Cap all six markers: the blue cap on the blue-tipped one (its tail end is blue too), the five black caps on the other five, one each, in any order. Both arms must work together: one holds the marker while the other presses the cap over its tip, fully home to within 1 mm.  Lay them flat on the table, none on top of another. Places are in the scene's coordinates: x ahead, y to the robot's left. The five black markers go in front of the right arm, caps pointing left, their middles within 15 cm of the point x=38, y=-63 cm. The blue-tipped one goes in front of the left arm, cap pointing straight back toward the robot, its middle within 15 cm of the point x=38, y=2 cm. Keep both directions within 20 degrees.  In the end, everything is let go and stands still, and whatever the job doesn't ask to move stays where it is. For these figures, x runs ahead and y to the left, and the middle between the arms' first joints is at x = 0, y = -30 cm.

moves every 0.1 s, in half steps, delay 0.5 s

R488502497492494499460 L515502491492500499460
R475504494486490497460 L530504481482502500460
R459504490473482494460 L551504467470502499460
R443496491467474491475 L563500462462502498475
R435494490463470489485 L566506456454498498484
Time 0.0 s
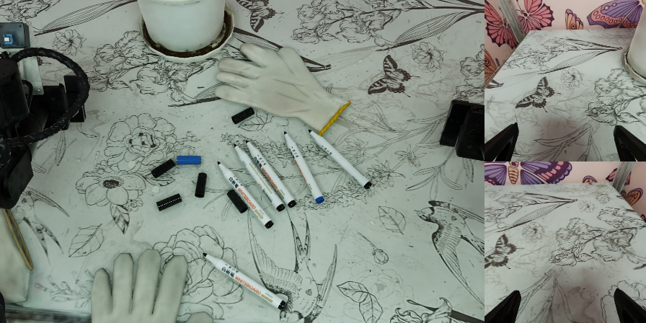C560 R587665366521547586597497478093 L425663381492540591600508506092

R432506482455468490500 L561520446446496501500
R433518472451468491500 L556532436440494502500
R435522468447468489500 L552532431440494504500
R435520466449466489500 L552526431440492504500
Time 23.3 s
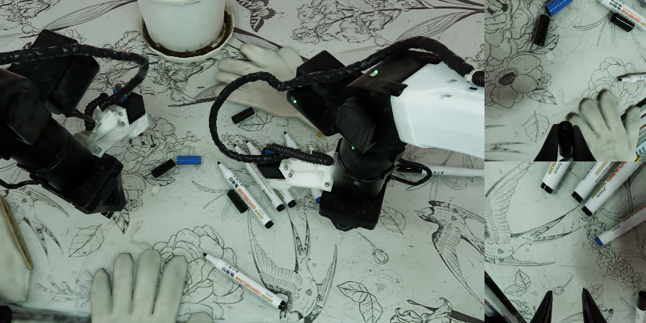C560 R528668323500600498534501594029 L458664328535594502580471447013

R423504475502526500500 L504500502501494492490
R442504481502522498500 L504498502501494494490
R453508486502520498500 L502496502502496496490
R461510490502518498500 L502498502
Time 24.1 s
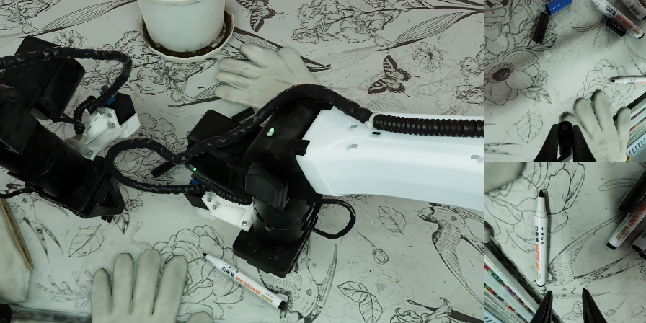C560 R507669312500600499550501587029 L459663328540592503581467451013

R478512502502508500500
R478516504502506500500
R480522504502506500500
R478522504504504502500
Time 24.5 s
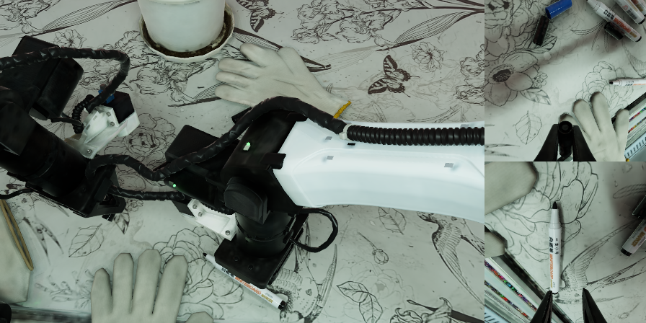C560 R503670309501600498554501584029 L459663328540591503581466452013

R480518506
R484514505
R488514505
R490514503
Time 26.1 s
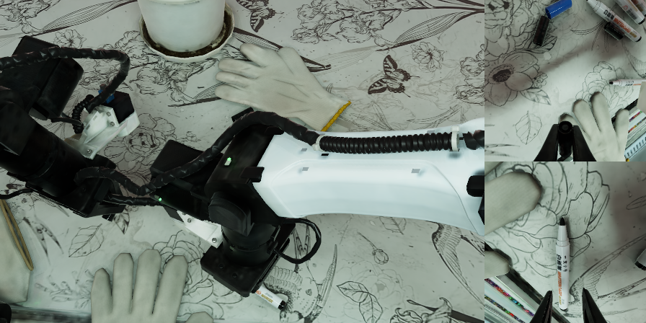C560 R500674309501600499557501582029 L459663328540591503581466452013

R497522490500502500500
R497532490
R503540490
R509542493
R510540495
R510534495
R512530495
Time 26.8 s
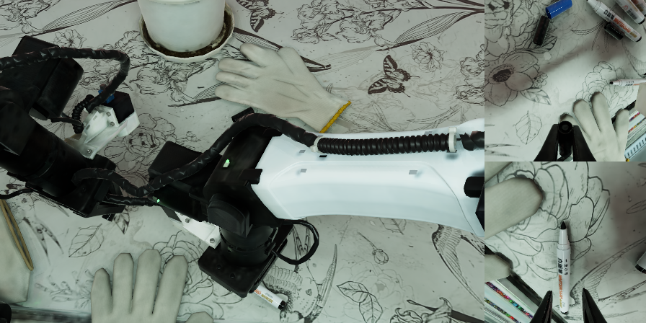C560 R498675309499600500557500582029 L459663328540591504581466452013

R512524495
R512522495
R514522495
R515522493
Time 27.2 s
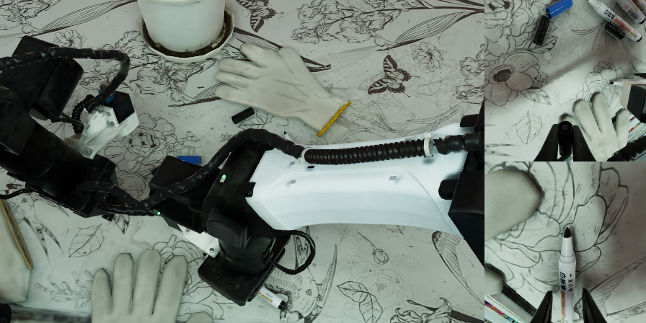C560 R499680308500600500558500582029 L459663328540592504581466452013

R515520493498500496484
R516516495498500496484
R515512493498500496479
R515510493498500496487
R515496493498500496489 L511498507499494494490
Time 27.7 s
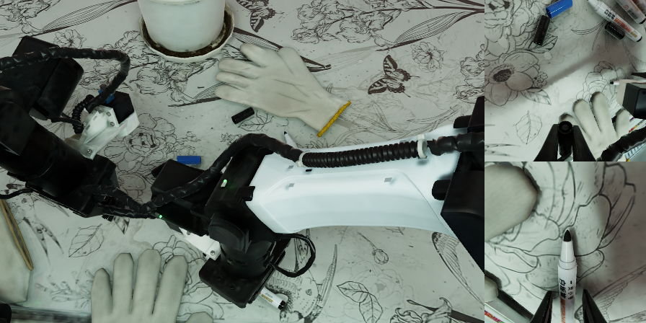C560 R499681308500600500558500582029 L459663328540592503581466452013

R515482493498500496489 L521498514497486490490
R516456495494502499489 L541498526496474480490
R516430495492502499490 L558496535497466472490
R521414510487504509490 L570494542497460466490
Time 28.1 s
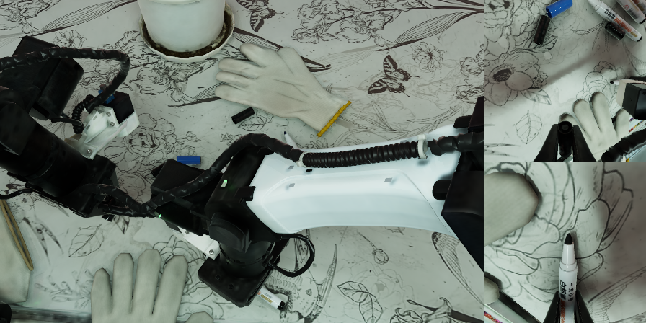C560 R498681309499600500558500582013 L459663328540592503581466452013

R526410524483506516490 L577490547499458464490
R546428538476508520490 L579486553498454462490
R552448543474508521490 L580484555500454462490
R554466541472504521490 L580482557500452460490
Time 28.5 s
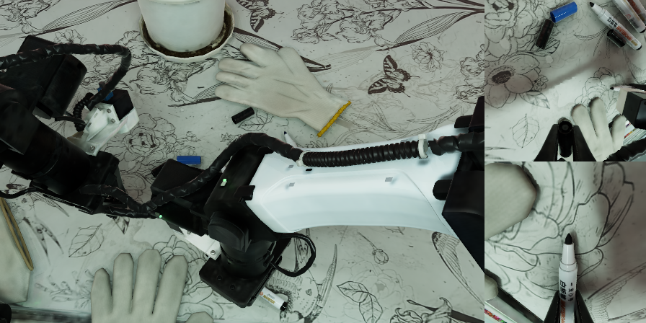C560 R499679308501600499558500582013 L461665330543590505584462461013

R550472539472500525490 L578480557500452460490
R546472540472498527490 L578478559500452460490
R542470542473498529490 L576476563502452460490
R540472542473498531490 L574474565502450462490
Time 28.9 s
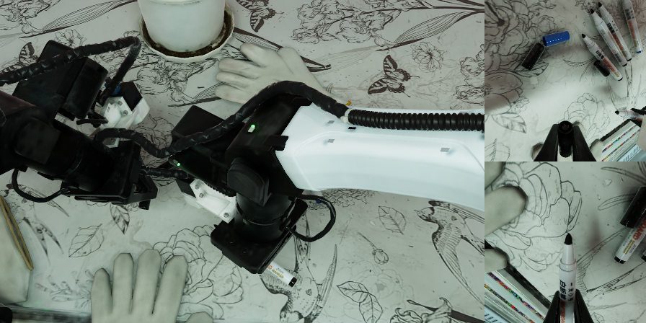C560 R504669316493600493564510577013 L471666335552584513585451479013

R540478540471498529490 L574472565504450461490
R541486534468498527490 L573470567504448459490
R539484530468498527490 L573470567506448459490
R528484517474498525490 L569470566504448459490
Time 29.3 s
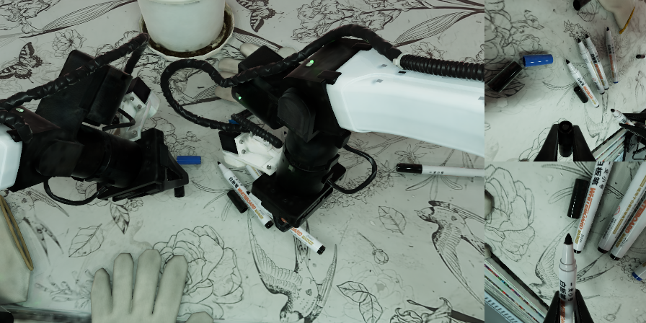C560 R513667326483597483567524571013 L481667340560577522579438500013

R516482504478496522490 L564466562506452461490
R507484491484496518490 L549462556507460467490
R499484486485496513490 L545458554509464469490
R498488484489498511490 L541454550511470471490
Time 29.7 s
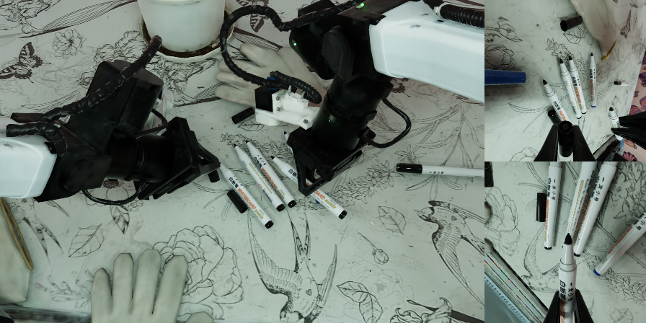C560 R521666337473592474566538565013 L491667346564569533568429518013

R499488486491498509490 L543454546511474473490
R499490486491500509490 L538456543512478477490
R499490486491500509490 L536456539510480479490
R499490488491502507490 L529458533510486481490
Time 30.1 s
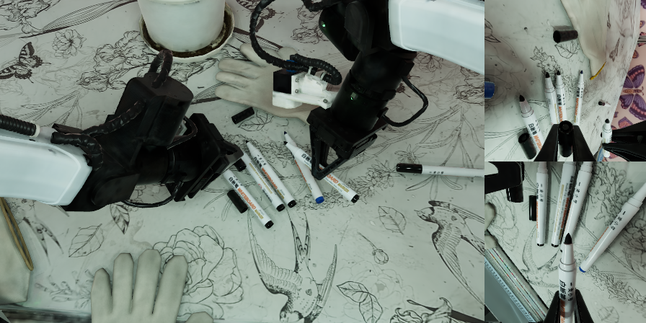C560 R524665339468589469563545563013 L497669350563564544556423532013

R499492490493502507490 L529462531510486483490
R499494492494500505490 L529464529510486483490
R499496494 L533466529510486483490
L529464525510490483490
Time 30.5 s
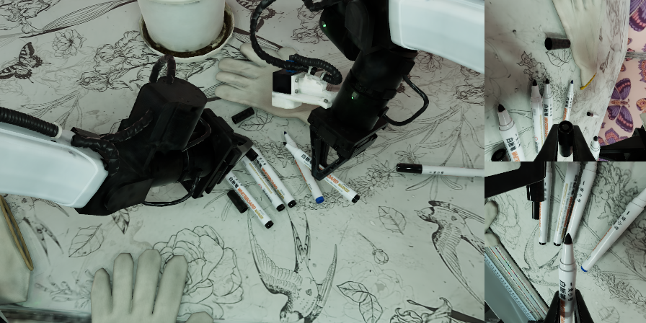C560 R523664339467589468562546563013 L501668353562560551547420537013

L522464524511492485490
L518464522511494487490
L518466520509496489490
L518468518509498491490
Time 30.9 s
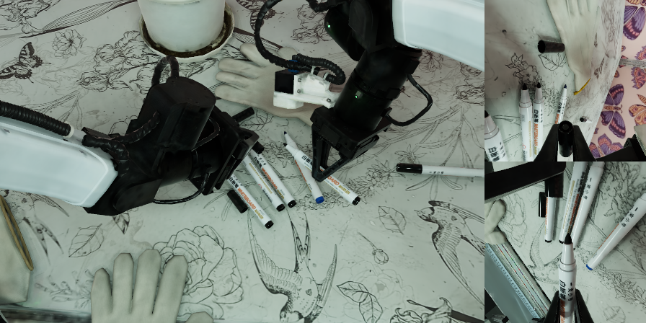C560 R523663338464586465561550562013 L503668355561558554543419539013

L518468518509498491490
L515472515509498491490
L509484507506498495490
L504492504
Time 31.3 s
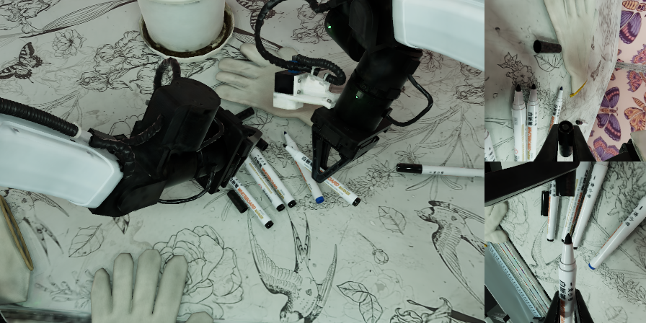C560 R523663337464586464560551561013 L503667356561557556540418540013

hold
hold
hold
hold
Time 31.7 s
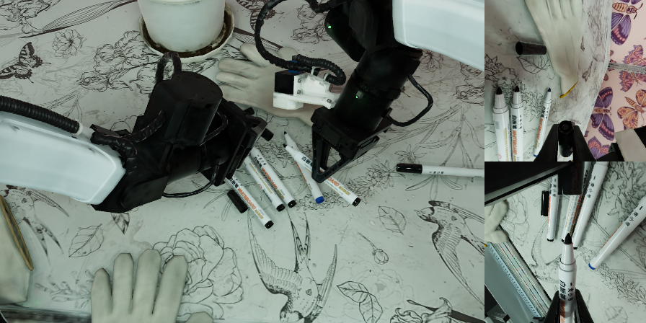C560 R523663337464586464560551561013 L505664358562552558537415537013

hold
hold
hold
hold
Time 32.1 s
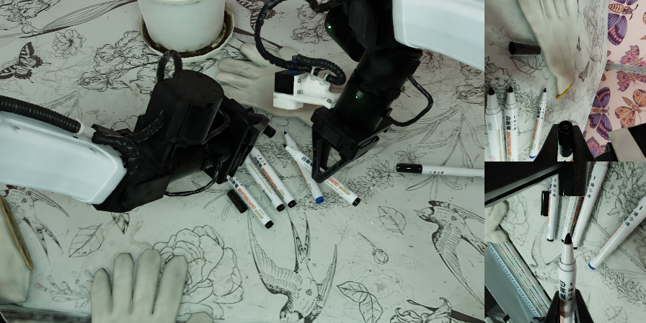C560 R523663337464586464560551561013 L506663358562552559536415537013

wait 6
L503502494
L507500489
L511498485
L509498487
L503498492
hold
L500496500
hold
L500496498
L500496498
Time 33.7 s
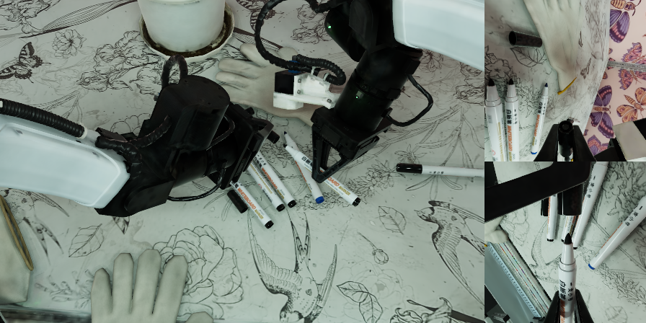C560 R523663338464586464561551561013 L507664356562552558537415537013

L500496498
hold
hold
L500496500
hold
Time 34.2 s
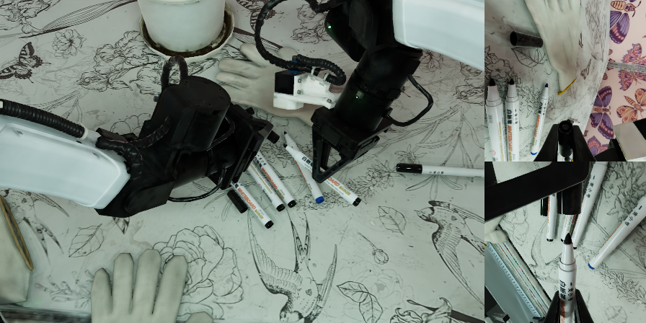C560 R523663338464586464561550562013 L507664356562552558537415537013

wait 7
L502500498
L504500498
L507500493
L509500493
L513500489
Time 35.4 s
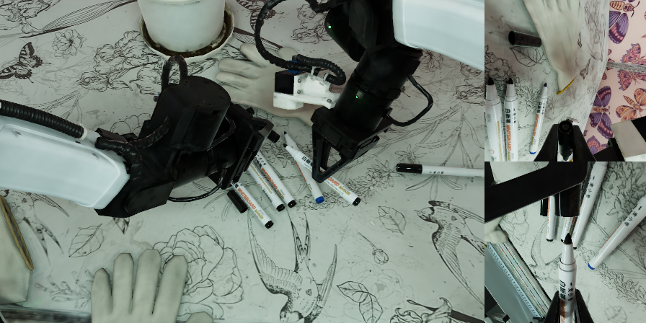C560 R523663338464586465561550562013 L507663356562552559537415537013

L515500489
L520500482
L524500482
R498502504 L526500479
R497502508 L528500479498506496490
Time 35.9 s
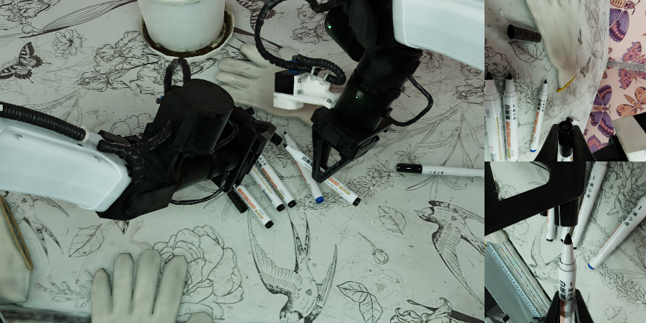C560 R523663338464586465561550562013 L508663355562552559537415537013

R495502511 L530500477498508496490
R497502510 L534500475498508496490
R501502508 L528502481498506496490
R504502504 L519504490
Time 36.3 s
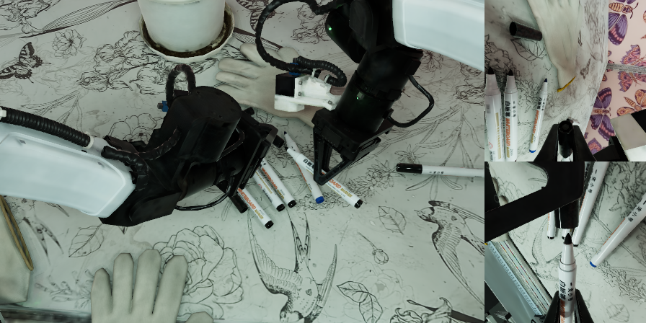C560 R524663336465586463561551561013 L509663354559552562537415537013

R506504503 L514506497
R506504503 L514506497
R506504503 L514506497
R506504503 L514506497
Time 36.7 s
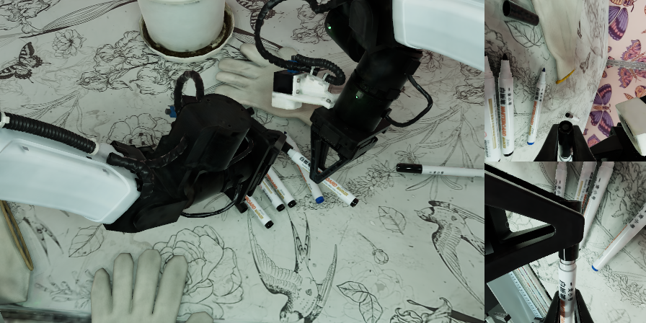C560 R522663337462585464559553561013 L512662351561552560537414536013

R504502502 L512504497
L508502497
L504500498
hold
hold
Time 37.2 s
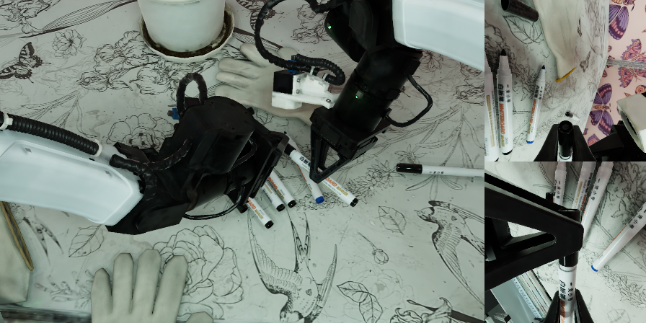C560 R523663337463586464560552561013 L512663351561552560537415537013

hold
R487496515507500505490 L515498485498510496490
R475494531513502513490 L527494471495518494490
R464490546522502518490 L540492456495526490490
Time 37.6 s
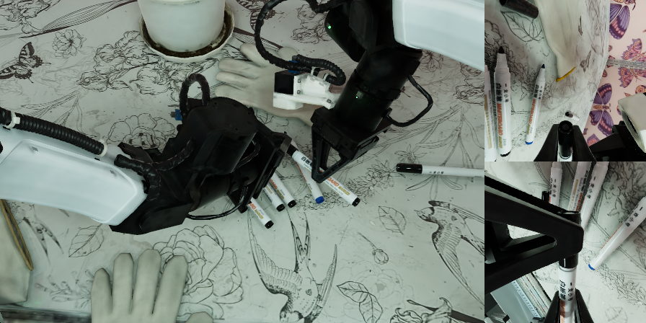C560 R523663338464586464560551561013 L513663351561552560536414537013

R453486559527500526490 L551490443493532489490
R445482574535500531490 L559486428491540487490
R434476587542500536490 L570484415489546485490
R434476587542500536490 L566484417489546485490
R436476586541498534490 L566484417489546485490
R450484565531498527490 L550488439491534489490
R466490545522500518490 L536492458493524493490
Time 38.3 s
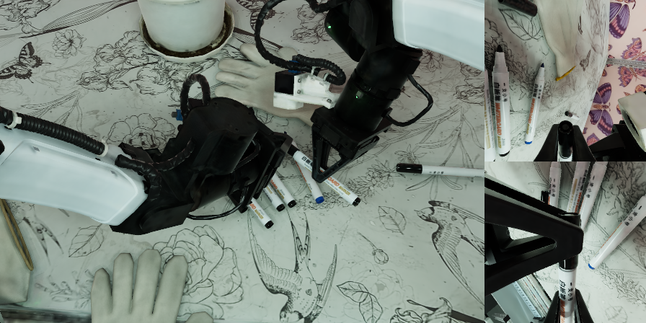C560 R523663338464586465561551561013 L514663350562551559536414537013

R480494526513500511490 L522496476496514496490
R493498509504498504490 L507498491500506498490
R500500500500498502490 L500500498500502500490
R505500491496498498490 L493500507500498502490
R503500494 L494500505500498502516
R502500496 L494500505500498502516
R502500496 L494500505500498502513
R495496490494500505490 L493500507
R491494489493500507490 L491500509
R489492487493500509490 L491500509
R489492487493500509490 L482492500
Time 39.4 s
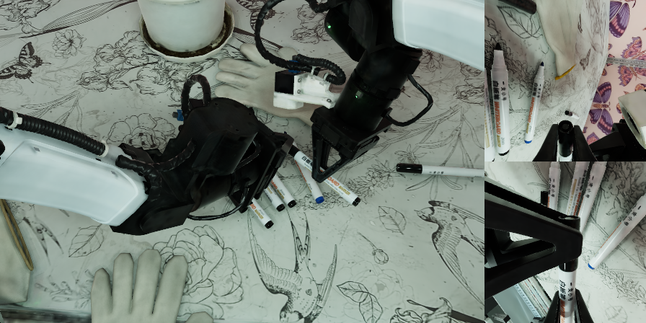C560 R524664338467588466562548562013 L514663350563552558536414537028

R491492487493500509490 L473486489
R505496493496494504490 L466482485503510512500
R522500502502490502490 L458486486504522522500
R548504516510482497490 L461504494503534532500
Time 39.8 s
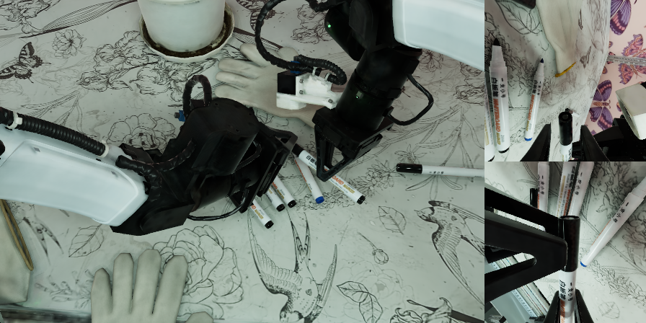C560 R525664339468589467563546562013 L514663350563552558536414537028

R565508524515474493490 L460522506502540538500
R579512529519468488490 L471526511502546540500
R585514530521464486490 L479520510502550538500
R587516532523462484490 L485522507502552538500
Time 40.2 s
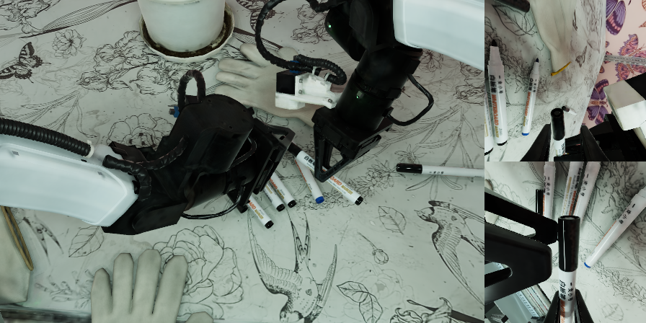C560 R525664338466587465561549562013 L513658348565551557538414534028

R589516532523460484490 L482532506500552540500
R587516532522460482490 L480544504498552542500
R588516534522460482490 L478548502498552544500
R588516538525460484490 L478544504498552542500
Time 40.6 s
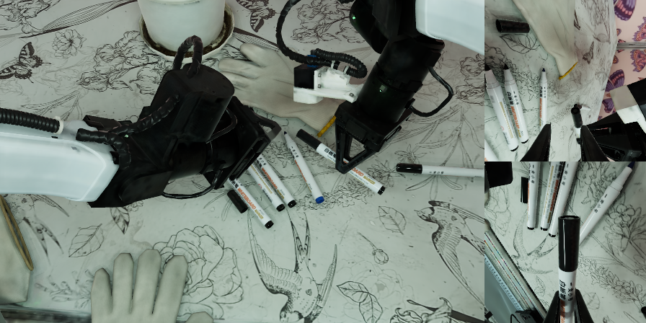C560 R534664343470590469555543572013 L508658353565560548556420524028

R588516540527460483490 L476540504498552540500
R588514542527460483490 L474540504496550541500
R588514538527460483490 L472540503496550541500
R588516536524460482490 L472540503496550541500
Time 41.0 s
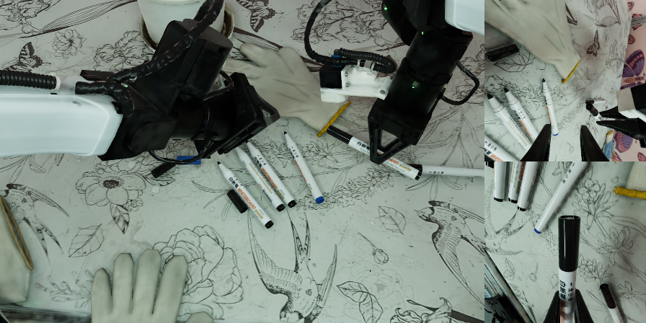C560 R547666347479594474545533583013 L507659357563569536571430507028

R588516534524460482490 L470540501496550541500
R584520534524462482490 L466540501494550541500
R577526533525462484490 L466540501494550543500
R556528523523468484490 L464540503494548543500
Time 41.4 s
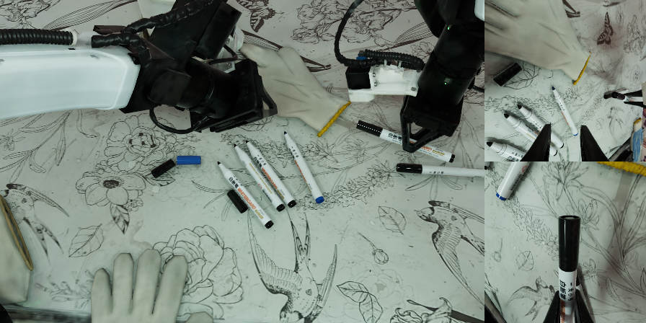C560 R559668353487598483533521592013 L506661362557578524582444488028

R536526517519472486490 L462540502494548543500
R517514512515480489490 L456540504494546543500
R511500513513488491490 L454540504494546545500
R511494511511492491490 L454540506494546545500
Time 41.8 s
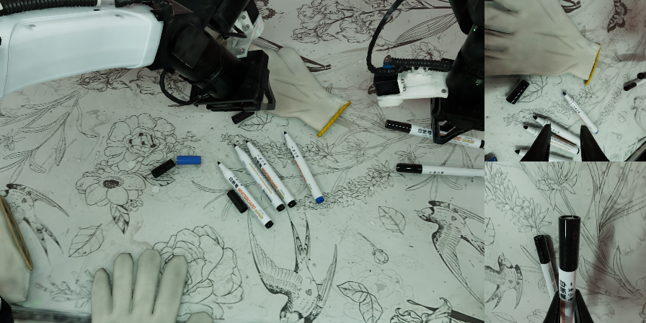C560 R571672358494599491519511598013 L506662366548586514585458468028

R511492505507496491490 L454542504492546545500
R510492501505496491490 L452542503492544545500
R508492499505498491490 L452542499492540543500
R506492499505498493490 L455538490491532537500
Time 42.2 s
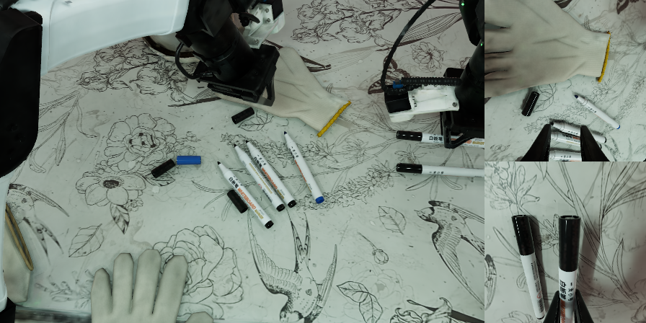C560 R574676359496600495510505599013 L505664370536593507581473448028

R504492500504498496490 L458536486491530535500
R502496502 L464536485491528533500
L469536489491528531500
L472534485491522527500
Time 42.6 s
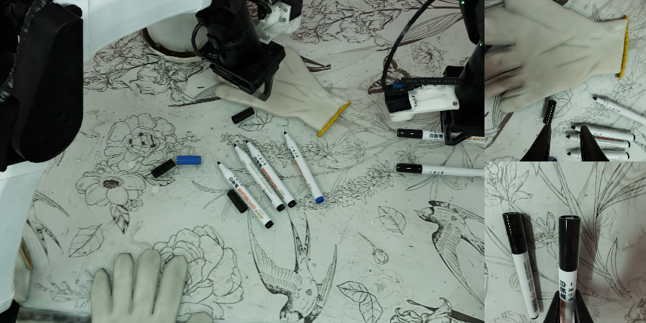C560 R575676360498600497509503600013 L504667375522598504571487431028

L476532478490520525500
L477532474490518523500
L482528478492514519500
L482526480490510517500
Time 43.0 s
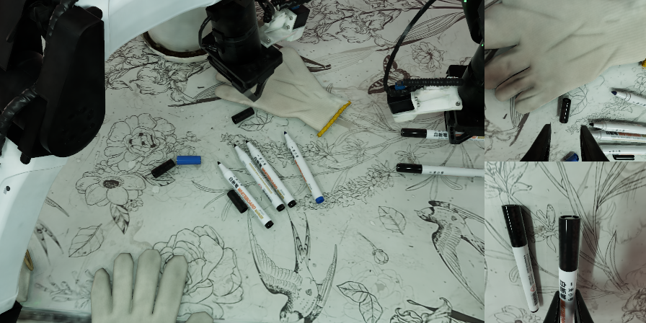C560 R576675360501600499508501600013 L501669377511599503563496422028

L482522482489506513500
L482520482489504511500
L482520480489502511500
L482520480489502511500
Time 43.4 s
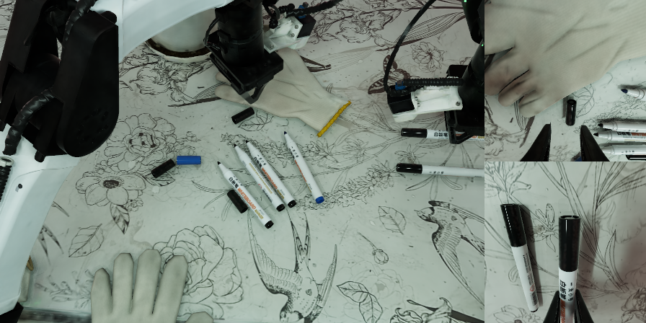C560 R576675360501600499508501600013 L500671377505600503556500417028

L484520481491500509500
L491514487495500507500
L495506492
L497504494
